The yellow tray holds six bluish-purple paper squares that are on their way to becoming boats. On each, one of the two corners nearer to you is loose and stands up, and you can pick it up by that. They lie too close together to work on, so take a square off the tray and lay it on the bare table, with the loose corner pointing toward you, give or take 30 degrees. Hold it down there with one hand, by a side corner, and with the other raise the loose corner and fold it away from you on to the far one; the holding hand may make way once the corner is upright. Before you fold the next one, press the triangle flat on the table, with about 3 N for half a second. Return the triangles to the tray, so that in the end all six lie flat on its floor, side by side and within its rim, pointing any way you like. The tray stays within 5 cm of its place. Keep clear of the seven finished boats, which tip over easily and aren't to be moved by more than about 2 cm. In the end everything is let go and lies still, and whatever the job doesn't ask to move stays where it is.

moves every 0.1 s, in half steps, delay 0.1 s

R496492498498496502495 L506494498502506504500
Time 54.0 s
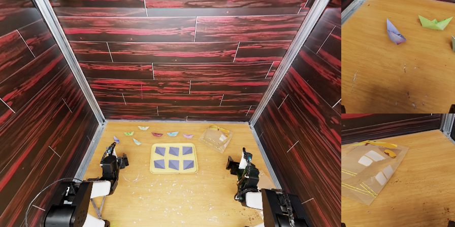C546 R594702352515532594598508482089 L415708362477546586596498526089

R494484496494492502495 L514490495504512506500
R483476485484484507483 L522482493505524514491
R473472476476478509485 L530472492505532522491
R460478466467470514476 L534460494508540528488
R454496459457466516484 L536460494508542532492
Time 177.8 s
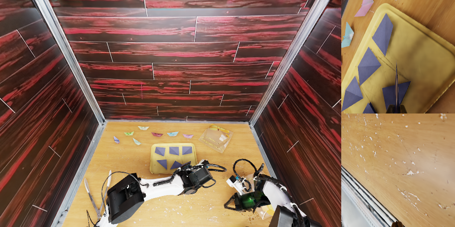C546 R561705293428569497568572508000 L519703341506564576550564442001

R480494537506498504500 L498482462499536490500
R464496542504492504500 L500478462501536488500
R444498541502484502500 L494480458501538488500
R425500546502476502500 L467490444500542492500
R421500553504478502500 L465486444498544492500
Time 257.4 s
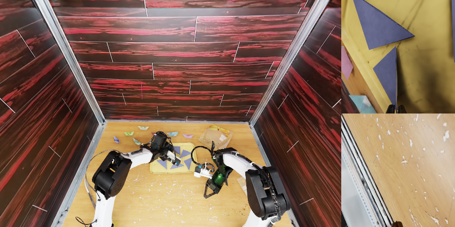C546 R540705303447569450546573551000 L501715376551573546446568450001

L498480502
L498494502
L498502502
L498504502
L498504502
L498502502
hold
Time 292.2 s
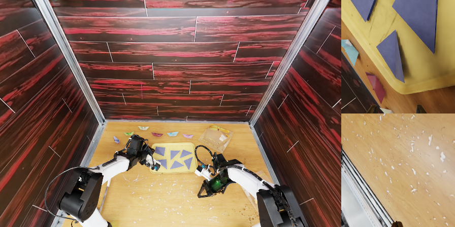C546 R532705304432568474562573528000 L470705367540573555441567454031

L504486500
L502486502
L500488502
L500492502
hold
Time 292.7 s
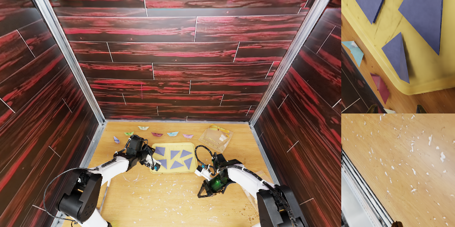C546 R532705304432568474562573528000 L471704367542572556442568455031

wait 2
L500514508
L499528514
L499528514
L505536520
L507536522500500500500
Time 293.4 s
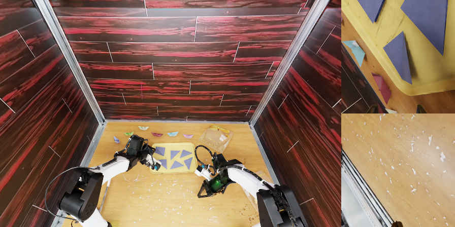C546 R532705304432568474562573528000 L472705368542571556442569456031

L509534526
L510526527
L509518526
L509518520
L507522514
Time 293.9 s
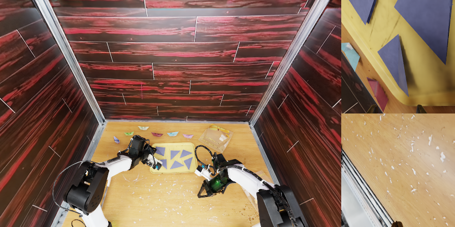C546 R532705304432568474562573528000 L473709371542571557442569456031

L505530510498500502500
L502532508
L502528506
L500522506
L500518506
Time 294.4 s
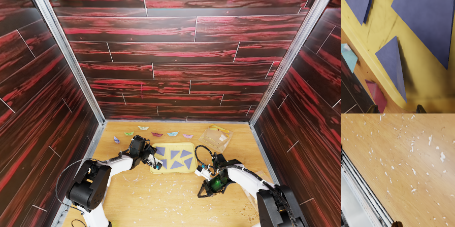C546 R532705304432568474562573528000 L473711372542571557442569457031

L500518504
L500520504
L500520504
L500516502
L498508504
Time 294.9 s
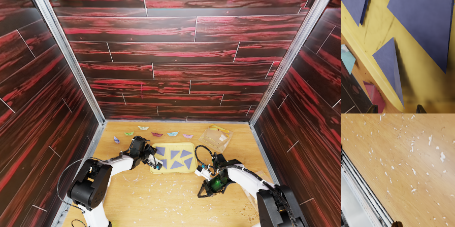C546 R532705304432568474562573528000 L473713372542572556442568456031

L500500504
L500498504
hold
hold
hold
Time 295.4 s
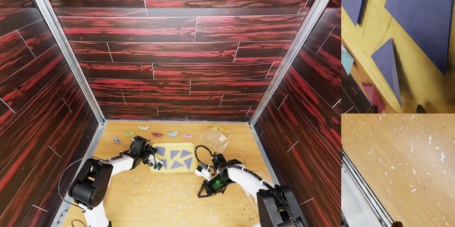C546 R532705304432568474562573528000 L473713372542571556442568456031

L504504504
L510504507
L515506511
L517506511
L515506509
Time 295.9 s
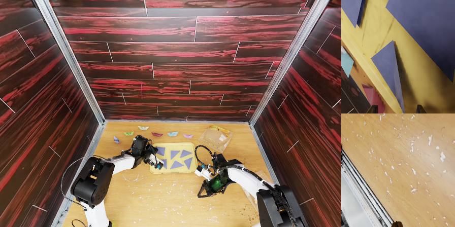C546 R532705304432568474562573528000 L475714374541572556441568456031

L513506509
L510504505
L506502504
hold
hold
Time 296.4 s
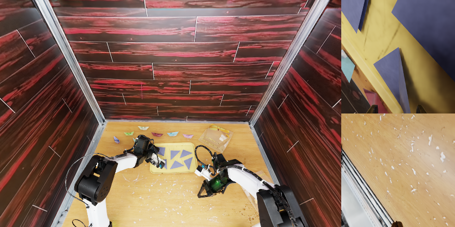C546 R532705304432568474562573528000 L477715375541572556440568457031

hold
L500500500498496498474
L500500500498496498474
L500500500498498498489
hold
hold
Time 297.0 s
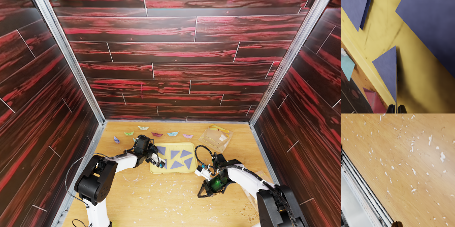C546 R532705304432568474562573528000 L477715376541572557442568456001

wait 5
L496484496502500498500
L494466494506500498500
L494468494506500498500
L496468494506500498500
L496476494
L496482494
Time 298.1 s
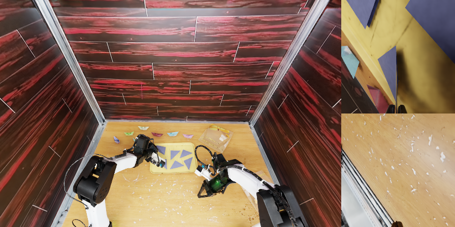C546 R532705304432568474562573528000 L477713376541571558442569456001

L494484492
L494484492
L496486492
L498492496
hold
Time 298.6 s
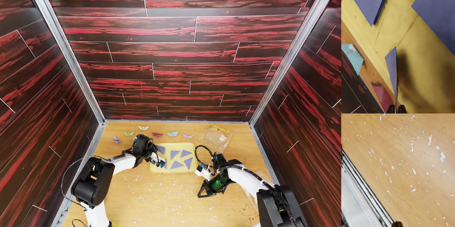C546 R532705304432568474562573528000 L476711375542569559443570458001

L500504498
L500504498
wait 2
L502482500504502498500
L502460502510502495500
L499448476506488498500
L497442452502476500500
L493454446498470502500
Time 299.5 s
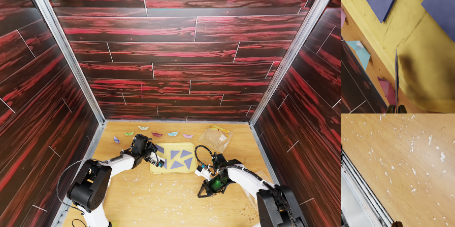C546 R532705304432568474562573528000 L476706373542568561444572458001

L504476438496466502500
L506500434494462502500
L508512427494458504500
L512508427496456502500
L510498431502454502500
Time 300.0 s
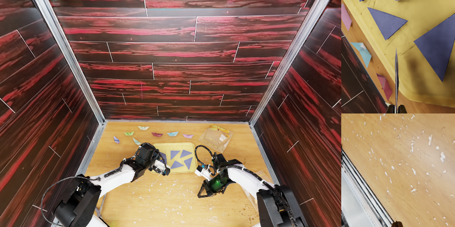C546 R532705304432568474562573528000 L481701357532569564449570450001

L508496433504452500500
L496498458504460502500
L498498460504460502500
L505498456504458502500
L519494443506456502500
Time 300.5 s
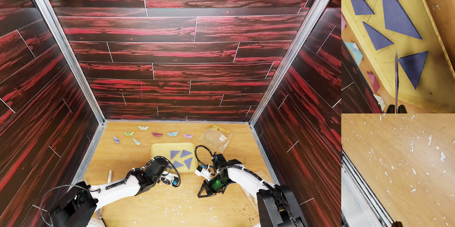C546 R532705304432568474562573528000 L487702344520570569458569442001

L518490459506464500500
L512490465508460498500
L506496458508458500500
L513498441508456502500
L511498451506466502500
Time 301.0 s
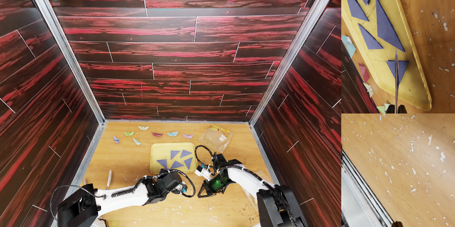C546 R532705304432568474562573528000 L493701331510570571468570436001

R489500511502496500500 L503500454508464502500
R475502519504494500500 L497504450508462504500
R464502532506492502500 L506504438508462504500
R472502528504494502500 L505502452508472504500
R458504534502492500500 L488512457508474504500
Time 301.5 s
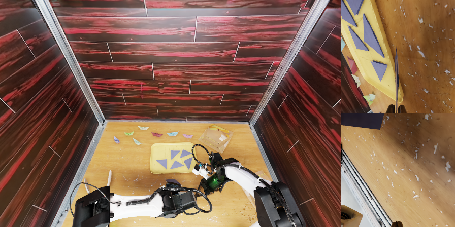C546 R529705306432568472561573531000 L500703317501570571478569431001

R440504539502488500500 L475524455508478506500
R430506542502486500500 L479530451508482508500
R426512542502486500500 L483538453510486503500
R430516538500488500500 L482536467510488499500
R434518534500488500500 L479534481512490499500
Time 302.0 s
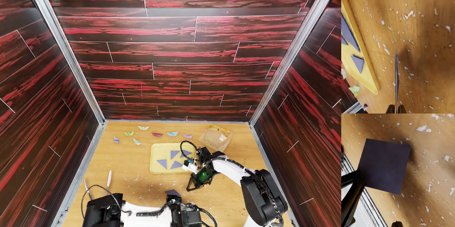C546 R518706313435568466557573538000 L498708305495571570484568429001

R449524515500492500500 L480526493512492501500
R464528502 L488518503512494501500
R474528493 L494508508512496501500
R478530493498500498500 L497506510512498503500
R486528493 L495504510510498505500
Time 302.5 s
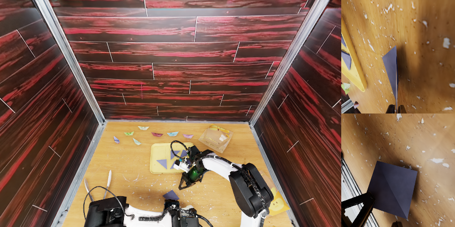C546 R509710315437569463555573542000 L496712303494571570488569428001

R494526494494502496500 L495504510510498505500
R500526494494504496500 L492504508510498507500
R500522494494504496500 L493508510510498507500
R500520494494504498500 L495512512510500507500
R500516496 L497514510508500504500
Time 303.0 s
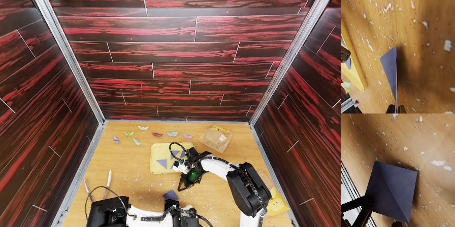C546 R508712314438569462556573540000 L496714303492570571488570430001

R500514496 L499512510506500502500
R500514496 L498508508
R498512496 L500502508
R498510496 L500500506504502502525
R498506496 L498500506504502504525
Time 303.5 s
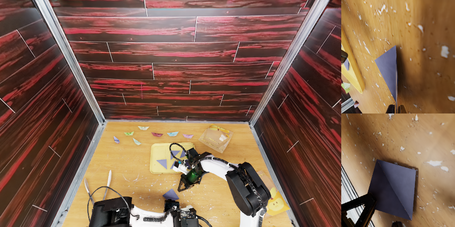C546 R508713313438569462556573539000 L496715304493569572488571431007

L498500506504502504514
L498498504
hold
hold
hold
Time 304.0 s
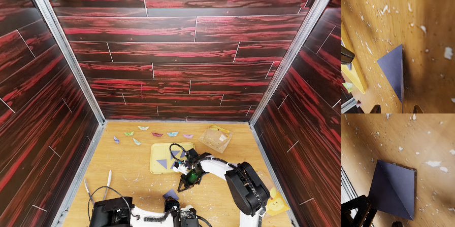C546 R508714313437568462556573538000 L496715304493568573487572432026

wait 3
R498506498
R494510498502498500500
R492514496504498502500
R490516499
R492510500
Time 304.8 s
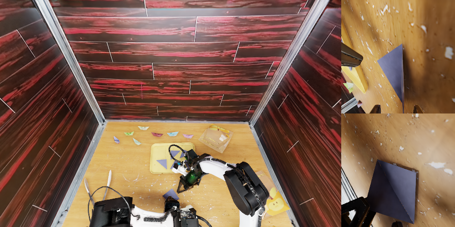C546 R507715312438568461556573539000 L496715304493568573487572432026

R490510505
R490510505
R490514503
R490516499
R492512500
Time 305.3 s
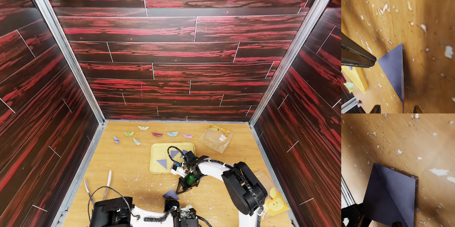C546 R506718311437568462555573540000 L496715304492568573486572432026

R490510503
R490512505
R492510504
R496506502
R498502504
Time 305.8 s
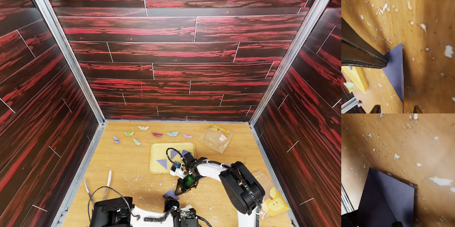C546 R504720311437568462555573540000 L496715304492568573486572432026

R498500504
R498500504
hold
hold
R500506500
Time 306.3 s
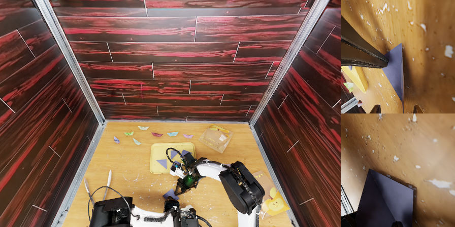C546 R504720311437568462555573540000 L496715304492568573486572432026

R502510498498502498500
R502514496496500496500
R504518496496500496500
R504518496496500496500
R504518498496500494500
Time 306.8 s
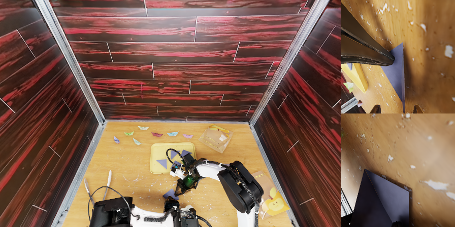C546 R504722311437567461556574538000 L496715304492568573486572432026

R506522498496500494500
R500500500500500500500
R500500500500500500500
hold
hold
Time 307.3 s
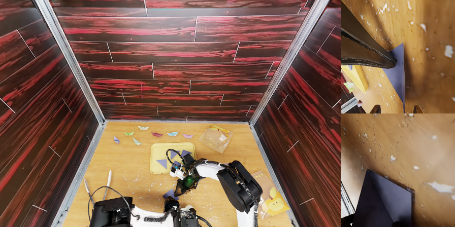C546 R504722310436566460554575537000 L496715304492568573486572432026

R502504502 L506480508500500498500
R502504502 L513462515500498496500
R502504502 L511462525
R502504502 L506468536498500500500
R502504502 L498478542
R502504502 L505480546
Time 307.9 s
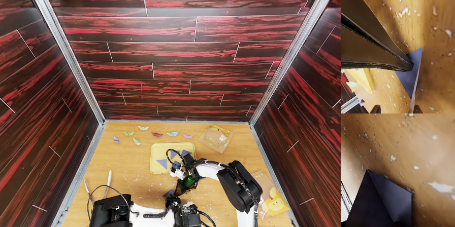C546 R504722310436566460554575537000 L497713308491568573487572432026

R502504502 L512480535
R502504502 L515482525500504492500
R502504502 L519480513501504490500
R502504500 L519482509501502488500
R502504500 L517482509501502488500
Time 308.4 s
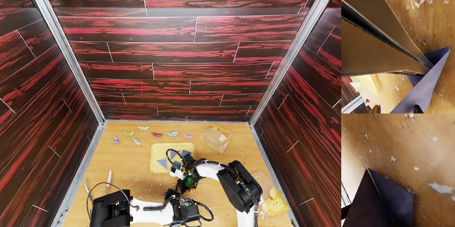C546 R504722310436566460554575537000 L496713313488568573483571431026

R502504500 L514482507501500488500
R507480512506504502500 L514482507501500488500
R511456525510508505500 L514482507501500488500
R532438530510504503514 L504498506500500494500
R552422533508502504506 L494518504498500500500
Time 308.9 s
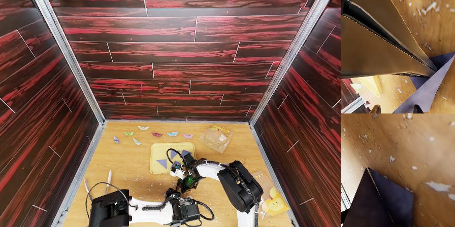C546 R505721311436566462555575537001 L497711313490568573485572432026

R556418527506498504500 L484536501496500508500
R564430506504498502504 L484540501497500510508
R573444482500498500509 L486540501497502510508
R580456467498500500505 L490540503496502508505
R586464463498502500512 L490538505496502508500
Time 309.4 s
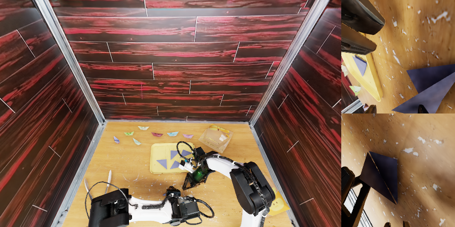C546 R517713315435568465558573536012 L498712315492567574487572432034

R586466461500504502512 L492538506496500508500
R578466467504504502507 L492536504496500508500
R576464468504504504512 L494532502496500506500
R578464469506504504512 L498528500498502504500
R574466468504504504507 L498526500
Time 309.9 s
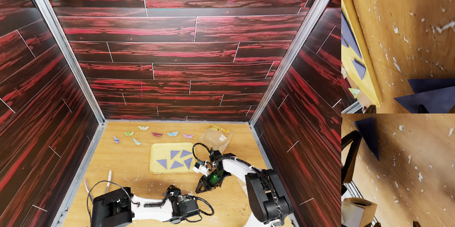C546 R535710311435569469561572532031 L499714317493567574488573433034

R576468464502504504512 L494526498
R574470464502502504512 L490528497496500508500
R570472462500502504507 L486528497496500508500
R544472467 L486528497496500508500
R534472468500498504510 L486528495496500508500
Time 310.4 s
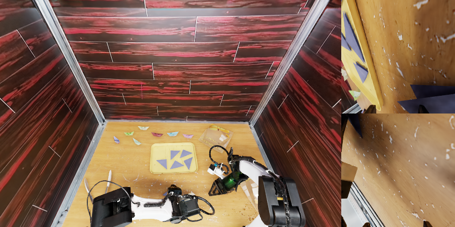C546 R551709307433570475564572527047 L500714317495567574489574433034

R530472472500498504510 L486524495496500508500
R530474472498500504506 L490516495496500506500
R529474476 L496506496
R521474477498500504500 L496504498
R517474479 L496504498
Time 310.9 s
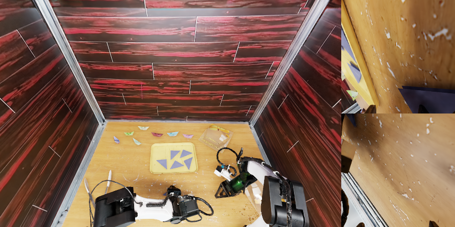C546 R558708305433570476565572527056 L499717317493567574487573432034

R511476481 L496504498
R509476485500500504500 L496504498
R509476489502502504500 L496504498
R512478491502504504500 L496504498
R508478492502502504500 L496504498
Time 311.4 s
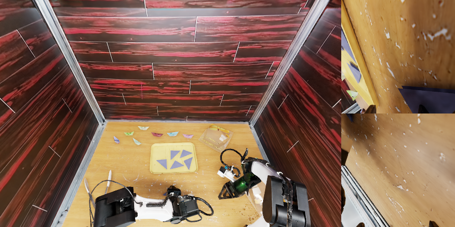C546 R562708304432570477565571526056 L498717317493567574487573432034

R502476492 L496504498
R495476490 L496504498
R495476490 L498504498
R494476492 L498504498
R494476492 L498504498
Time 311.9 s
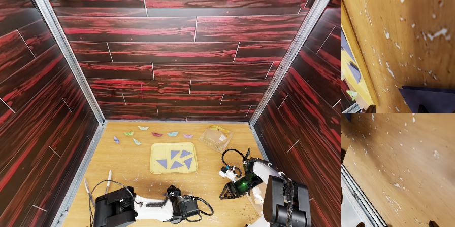C546 R563708303433570478565571527056 L498717317493567573487572432034

R496478494 L498502498
R496484498 L498502498
R496490502 L498502498
R496494506
R498496506
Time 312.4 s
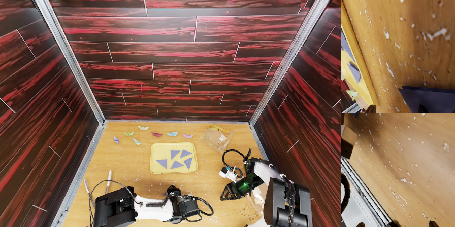C546 R562705302432569477564572526056 L498717317493567573487572432034

R498498506
R498498504
hold
hold
hold
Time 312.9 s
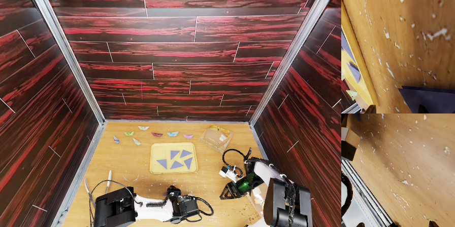C546 R562705303431569478564572527056 L498717317493567573488572432034

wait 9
L504474500502500492500
L510448501505500484500
L512442501489504485500
L518438503475508483500
L524444507465510482507
L533450508461514480507
L534464504457516482509
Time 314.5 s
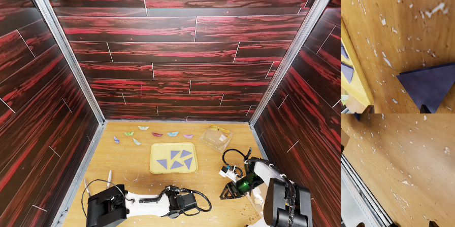C546 R562705303431569478564572527056 L496714316493579561487560421039

L534472500455518485506
L536478498455520485509
L536484498455520485506
L534486498455520485508
L532488498453520487505
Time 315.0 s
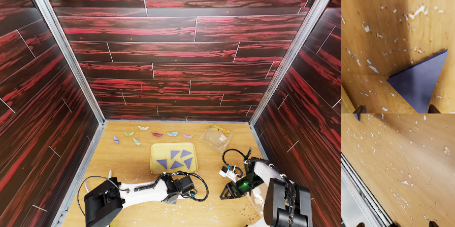C546 R562705303431569478564572527056 L496715316497594533484532407053

L530494498457520486512
L530500496461520486509
L526502497475516487513
L526502499485514489508
L528490504497510488500
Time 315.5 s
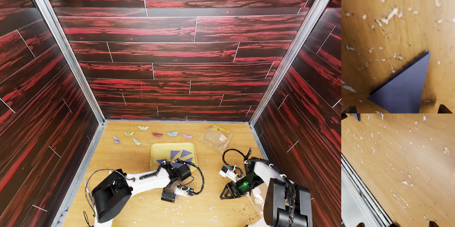C546 R562705303431569478564572527056 L496720315497600505479504402071

L531482512503508488500
L531476518507506486500
L531474520509506485500
L531474522509506485500
L531474522511504485500
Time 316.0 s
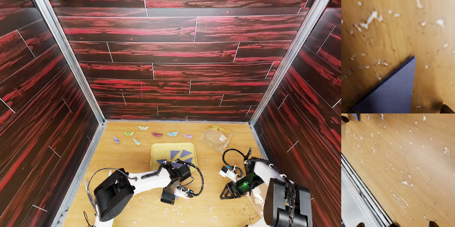C546 R562705303431569478564572527056 L496722313497600500477500403073

L527484518509504489500
L519494515506502494500
L511502509
L506506508
L502512504500500502500
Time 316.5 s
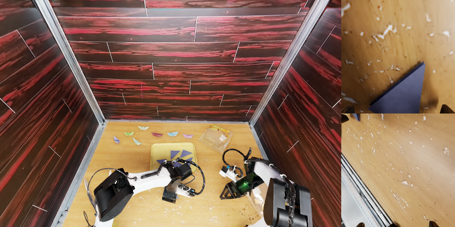C546 R562705303431569478564572527056 L499720315500600502476502403073

L500518502
L498522502498500504500
L500516502
L502510504
L502506504
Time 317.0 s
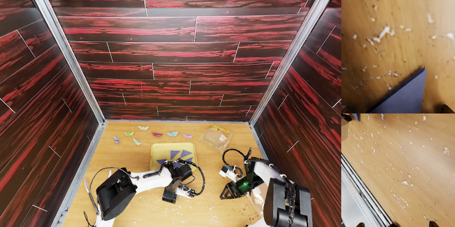C546 R562705303431569478564572527056 L498722315499600501475501403073

L502506504
L502506504
L502506504
L502506504
L502506504
L502506504502500500466
L502506504502500500466
L502504506504500500481
L502504506504500500492
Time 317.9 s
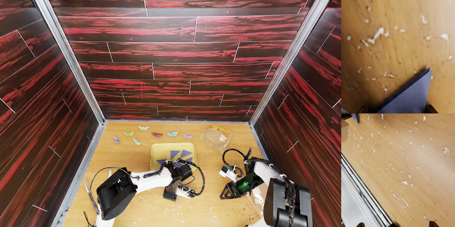C546 R562705303431569478564572527056 L498722314499600499475499403048

L500504506504500500492
L500504506504500500492
L500504506
L500504506
L500504506
L500504506
L500504506
L500504506
L500504506
L500504506
L505488510508500496490
L509472512510500491490
L509472512510500491490
L509474512510500491490
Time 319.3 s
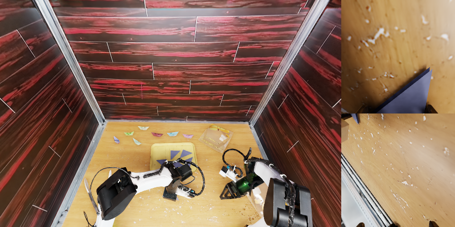C546 R562705303431569478564572527056 L498722314499600499475499403047

L507474512510500493490
L507474510510500493490
L506474508508500494490
L506474508508500494490
L502476504506500496490
